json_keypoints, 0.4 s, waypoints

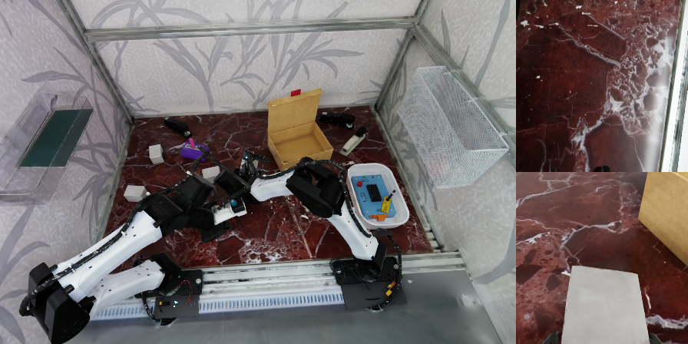R 388 39 37, 88 -19 -44, -21 -98 0, 49. L 122 112 131, 11 -56 -82, -98 -20 0, 0. Camera -199 32 872, 57 -2 -82, -6 -100 -2
{"right": {"points": [282.9, 61.0, 89.2, 395.6, 72.4, 36.5, 381.4, 5.0, 36.7]}, "left": {"points": [108.3, 179.3, 229.4, 112.1, 110.4, 130.7, 131.7, 114.4, 130.6]}}

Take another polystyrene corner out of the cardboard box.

{"right": {"points": [286.8, 53.6, 80.7, 397.1, 42.2, 32.1, 389.4, 11.5, 32.2]}, "left": {"points": [108.2, 179.4, 229.4, 112.0, 110.6, 130.6, 131.6, 114.6, 130.6]}}
